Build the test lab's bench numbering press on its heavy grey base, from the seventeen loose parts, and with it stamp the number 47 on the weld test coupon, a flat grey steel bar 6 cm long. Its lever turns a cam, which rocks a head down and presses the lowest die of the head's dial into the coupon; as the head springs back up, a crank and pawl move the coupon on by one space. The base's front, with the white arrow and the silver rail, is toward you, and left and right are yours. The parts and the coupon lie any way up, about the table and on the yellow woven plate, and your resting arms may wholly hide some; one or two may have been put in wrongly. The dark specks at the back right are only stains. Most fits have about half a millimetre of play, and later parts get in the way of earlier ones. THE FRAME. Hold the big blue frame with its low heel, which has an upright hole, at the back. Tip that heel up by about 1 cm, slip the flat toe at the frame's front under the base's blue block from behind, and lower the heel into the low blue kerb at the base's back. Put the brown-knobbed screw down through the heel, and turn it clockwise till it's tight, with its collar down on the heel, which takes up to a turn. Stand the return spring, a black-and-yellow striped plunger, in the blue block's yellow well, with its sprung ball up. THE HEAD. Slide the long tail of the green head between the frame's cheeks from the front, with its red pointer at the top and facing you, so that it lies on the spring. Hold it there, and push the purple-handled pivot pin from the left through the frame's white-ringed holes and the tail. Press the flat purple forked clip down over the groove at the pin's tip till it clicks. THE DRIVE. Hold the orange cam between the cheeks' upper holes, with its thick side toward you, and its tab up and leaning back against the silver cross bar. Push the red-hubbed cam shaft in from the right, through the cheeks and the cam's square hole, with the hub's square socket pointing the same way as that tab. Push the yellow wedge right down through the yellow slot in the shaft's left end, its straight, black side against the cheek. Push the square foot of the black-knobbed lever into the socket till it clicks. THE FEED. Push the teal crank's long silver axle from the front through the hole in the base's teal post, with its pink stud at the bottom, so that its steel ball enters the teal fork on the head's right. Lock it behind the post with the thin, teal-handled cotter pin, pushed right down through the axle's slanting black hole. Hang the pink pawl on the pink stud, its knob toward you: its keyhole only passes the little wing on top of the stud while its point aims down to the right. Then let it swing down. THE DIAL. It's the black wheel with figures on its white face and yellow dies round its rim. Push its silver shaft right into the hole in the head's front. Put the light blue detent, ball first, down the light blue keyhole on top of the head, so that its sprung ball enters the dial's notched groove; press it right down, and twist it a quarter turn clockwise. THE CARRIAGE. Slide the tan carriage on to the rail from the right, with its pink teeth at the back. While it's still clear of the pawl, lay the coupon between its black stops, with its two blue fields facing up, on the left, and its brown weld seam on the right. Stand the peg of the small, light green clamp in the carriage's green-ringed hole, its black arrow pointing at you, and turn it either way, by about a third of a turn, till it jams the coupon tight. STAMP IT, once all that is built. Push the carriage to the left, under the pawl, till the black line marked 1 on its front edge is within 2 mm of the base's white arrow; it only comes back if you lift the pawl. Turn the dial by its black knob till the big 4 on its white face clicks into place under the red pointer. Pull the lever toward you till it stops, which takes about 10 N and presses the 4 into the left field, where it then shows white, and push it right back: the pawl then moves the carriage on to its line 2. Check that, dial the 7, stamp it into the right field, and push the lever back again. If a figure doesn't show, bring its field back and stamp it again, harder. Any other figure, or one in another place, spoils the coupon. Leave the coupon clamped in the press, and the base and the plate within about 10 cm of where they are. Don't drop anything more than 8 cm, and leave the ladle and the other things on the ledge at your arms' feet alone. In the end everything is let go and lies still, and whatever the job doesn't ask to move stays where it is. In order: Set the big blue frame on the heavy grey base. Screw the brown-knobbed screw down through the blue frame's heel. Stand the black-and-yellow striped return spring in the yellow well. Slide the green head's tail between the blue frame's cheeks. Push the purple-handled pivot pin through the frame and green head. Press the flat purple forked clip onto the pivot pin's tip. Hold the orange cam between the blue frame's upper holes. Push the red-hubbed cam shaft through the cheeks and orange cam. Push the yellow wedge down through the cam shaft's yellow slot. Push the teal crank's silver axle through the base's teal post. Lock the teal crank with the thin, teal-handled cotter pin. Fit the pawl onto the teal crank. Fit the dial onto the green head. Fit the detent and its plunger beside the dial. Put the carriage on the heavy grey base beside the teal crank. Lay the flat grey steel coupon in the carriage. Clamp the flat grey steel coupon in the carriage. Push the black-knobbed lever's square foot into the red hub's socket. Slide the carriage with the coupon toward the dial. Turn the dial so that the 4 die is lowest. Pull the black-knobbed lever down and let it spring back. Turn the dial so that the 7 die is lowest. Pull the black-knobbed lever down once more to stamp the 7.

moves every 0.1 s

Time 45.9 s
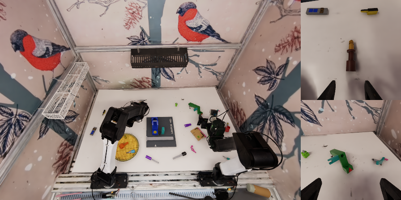C550 R597696374512528595599501487089 L446712372431570518524499597044

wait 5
L497505501
L493509503500501500500
L490513504
L488517504500503501500
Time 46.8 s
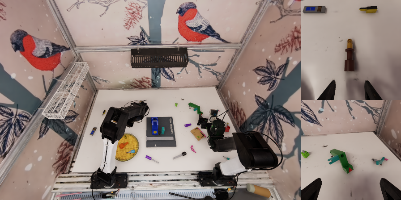C550 R597696374512528595599501487089 L446713373431570519525498597044

L489514502
L489512503
L491510504
L491508503
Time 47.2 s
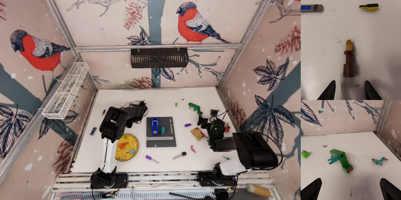C550 R597696374512528595599501487089 L444716373431570520526499596044

L490509502
L490509501
L490509501
L490509501
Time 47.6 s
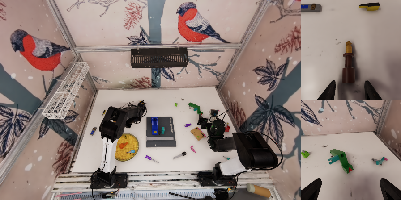C550 R597696374512528595599501487089 L442718374431570520526499596044

L489509501
L490508501
L492507500
L494505500
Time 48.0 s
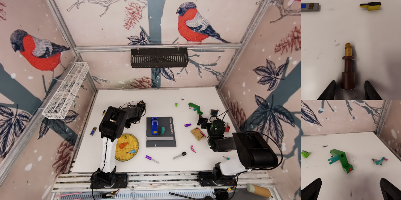C550 R597696374512528595599501487089 L441719374431570520526499596044

L495504499
L495504499
L495504498
L495503499
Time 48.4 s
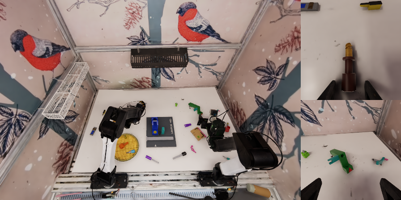C550 R597696374512528595599501487089 L440720374431570520527499596044

L497501500
hold
hold
hold
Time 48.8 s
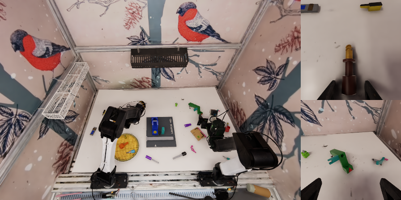C550 R597696374512528595599501487089 L440720374431569520527499596044

L501501499500499499460
L500501499500499499460
L501501500500499499478
L501501499500500499481
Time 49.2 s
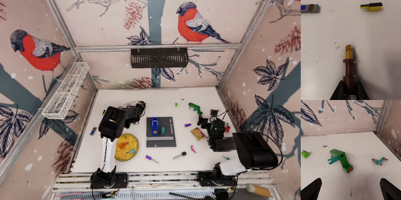C550 R597696374512528595599501487089 L439720374430569520527499596020

L501501499500500499481
L501500499500500499481
L502492499
L502484499
L502476499
L502468499
L503468503
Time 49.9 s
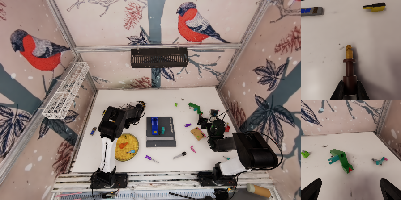C550 R597696374512528595599501487089 L439719373430569518527503596020

L504471505504500498490
L504477505504500498490
L504482504503500498490
L504483505504500498490
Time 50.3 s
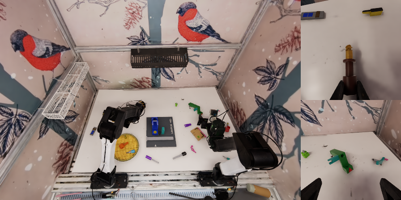C550 R597696374512528595599501487089 L439716373430569518527503596020

L504483505504500498490
L504484505504500498490
L503489504503500498490
L502495502
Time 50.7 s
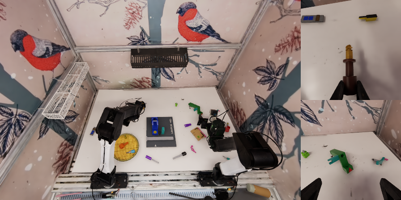C550 R597696374512528595599501487089 L439712374431569520527499596020

hold
L500502499
hold
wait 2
L507498498498499492490
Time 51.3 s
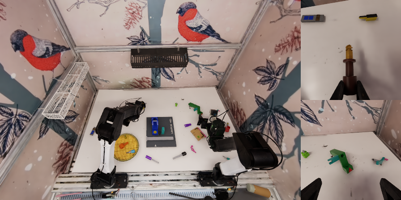C550 R597696374512528595599501487089 L440712374432570520527499596020

L514494496496499484490
L521490497495499478490
L524486498495499474490
L527487499493499473490
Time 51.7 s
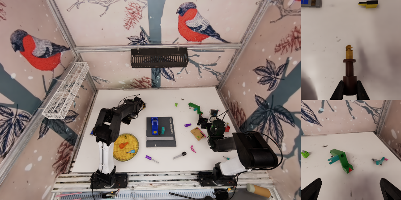C550 R597696374512528595599501487089 L445709374444581517525496597020

L529490497491500473490
L532491498490501472490
L534491498490501472490
L537490499490502471490
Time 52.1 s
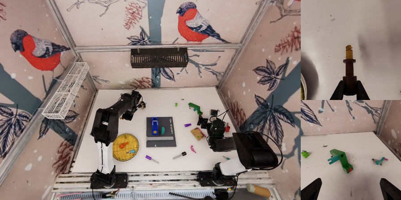C550 R597696374512528595599501487089 L454705375468594512522495597020

L539490500490502471490
L542492500490503471490
L543496499489503472490
L545500499488503472490
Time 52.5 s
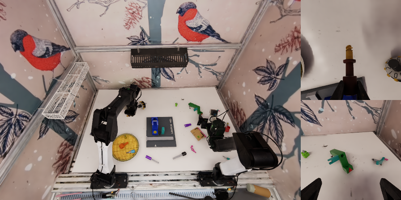C550 R597696374512528595599501487089 L467697378498600508521492597020

L546502500487503472490
L547501501488503471490
L548499502488503470490
L550498500489504470490
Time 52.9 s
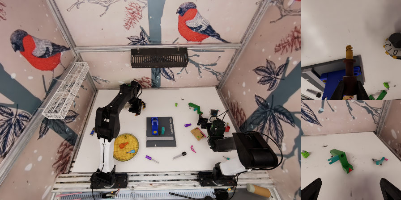C550 R597696374512528595599501487089 L480693380524597501521494598020

L552498501489504470490
L553499499489504470490
L553499499490504470490
L541501498492503477490
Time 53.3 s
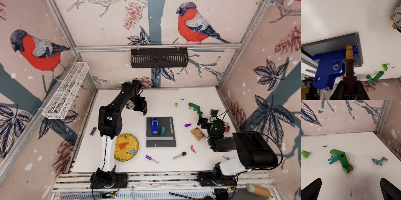C550 R597696374512528595599501487089 L490691380544589494522495597020

L540501498493503479490
L538500500495502480490
L533502502495501482490
L530505502495501484490
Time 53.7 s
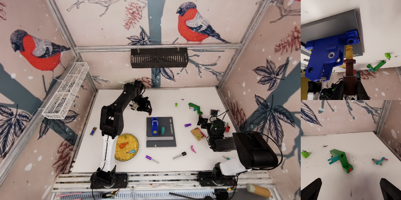C550 R597696374512528595599501487089 L499689379557581490524495597020

L527508502495501485490
L523510502495501488490
L518513501496501490490
L513516501496501493490
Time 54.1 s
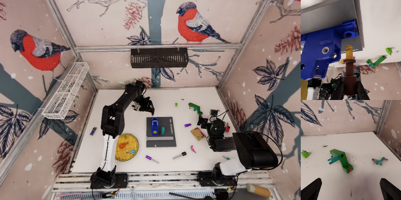C550 R597696374512528595599501487089 L504689379564576488524495597020

L511518500496501494490
L509521500496500495490
L509523499496500495490
L509523499496501495490
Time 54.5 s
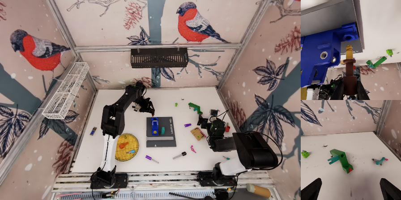C550 R597696374512528595599501487089 L504691379564576488524495597020

L509517500496501495490
L509514500496501495490
L509513499496501495490
L509512499496501495490
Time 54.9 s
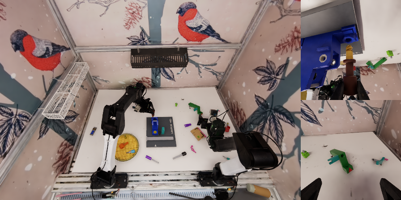C550 R597696374512528595599501487089 L504693380564576488524495597020

L509512499497501495490
L507511499497501496490
L505507498498500497490
L503502499
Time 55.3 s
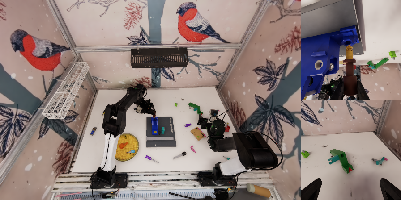C550 R597696374512528595599501487089 L506696379567573486524497597020

hold
L500498500
L499498500
L499498499
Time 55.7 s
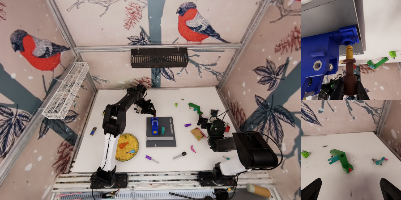C550 R597696374512528595599501487089 L506696380568572486524497597020

L499498499
L499498499
L499497500
L499497500
L499497500
L499497501
L499497501
L500497501
L500497501
L500497501
L500497501
L500497501
L500498501
L500500500500500500507
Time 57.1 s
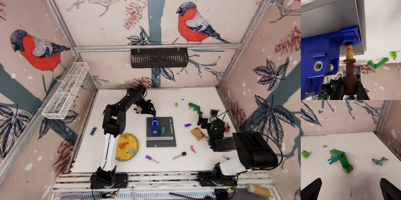C550 R597696374512528595599501487089 L506696379568572485524497597020

L500503500
L500504499
L500507499500500501500
L501510498499500503500
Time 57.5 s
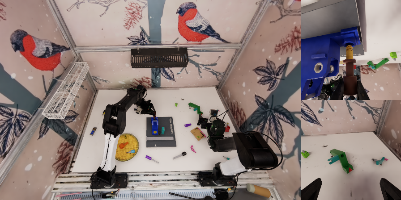C550 R597696374512528595599501487089 L506697379568572485524498597020

L501508498
L501510499
L499512500
L498512500
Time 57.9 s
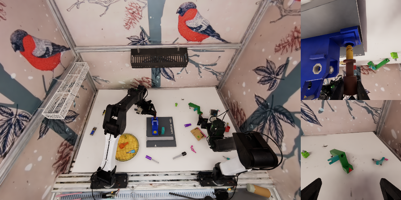C550 R597696374512528595599501487089 L507697379567573485524497597020

L498515500
L498516500
L498516500
L498519500
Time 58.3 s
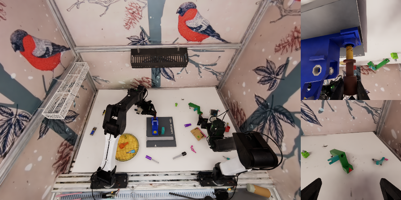C550 R597696374512528595599501487089 L507698379567572485524497597020

L497522500
L497522500
L497522500499500503500
L497522500499500503500
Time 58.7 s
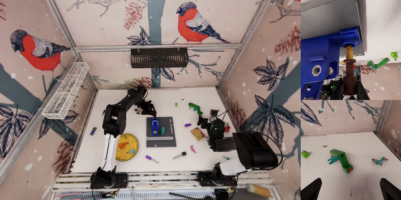C550 R597696374512528595599501487089 L507698379568572486524496597020

L500500500500500500500
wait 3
L500499500
L500497500
L500497501
L500497501
L500497501
L500497501
L500497501
L500497501
L500497501
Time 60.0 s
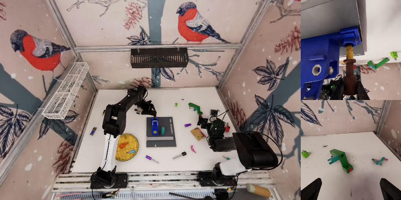C550 R597696374512528595599501487089 L507698379568572486524496597020

L500498501
hold
hold
hold
L498500501500500501500
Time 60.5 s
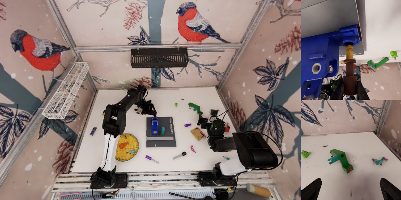C550 R597696374512528595599501487089 L507697379568572486524496597020

L497500501499500502500
L497501501
L497503500
L497507499
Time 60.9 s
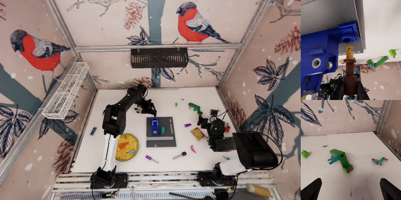C550 R597696374512528595599501487089 L507695379568572486524496597020

L497507499
L498507499
L498507500
L499506500
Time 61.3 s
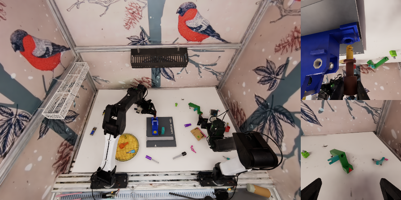C550 R597696374512528595599501487089 L507696379567573486524497597020

L499506499
L500506499
L500505499
L500505499
L500505499
L500505499
L500505500
L500504500
L500502500
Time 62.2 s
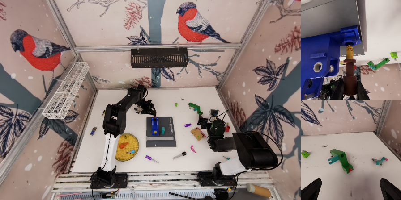C550 R597696374512528595599501487089 L507697379567573485524498597020

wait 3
L499501500
L498504500
L499507500500500501500
L500510499500500502500
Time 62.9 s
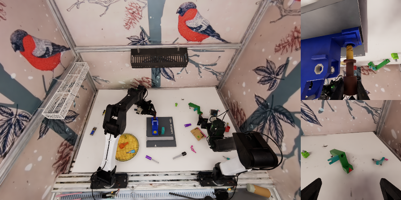C550 R597696374512528595599501487089 L507698379567573485524498597020

L500509500
L500511500
L499512500
L499512500
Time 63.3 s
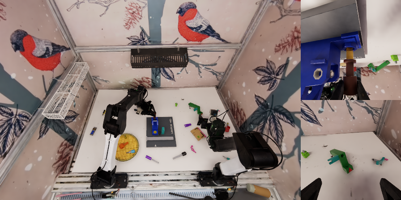C550 R597696374512528595599501487089 L506700379566574485524498597020

L499513500
L500512501
L500511500
L500508500
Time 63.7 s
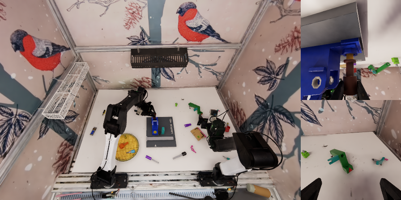C550 R597696374512528595599501487089 L506702379566574485524498597020

L499506500
L499505500
L499505500
L500505499
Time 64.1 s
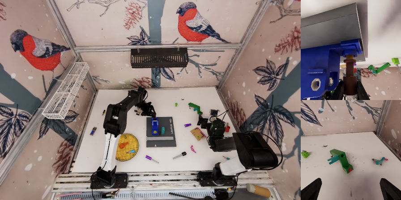C550 R597696374512528595599501487089 L506703379566574485524498597020

L500504499
L499502500
hold
hold
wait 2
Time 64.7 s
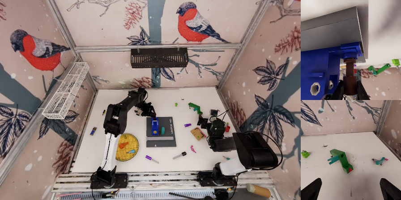C550 R597696374512528595599501487089 L506704379566574485524498597020

L500499500501500501514
L500499500501500501512
L500498500500500500507
L500498500
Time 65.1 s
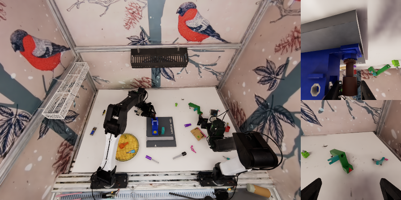C550 R597696374512528595599501487089 L506704379565575486524498597032

L501497500
L501497500
L496492501
L491488502
L488482503
L484479505
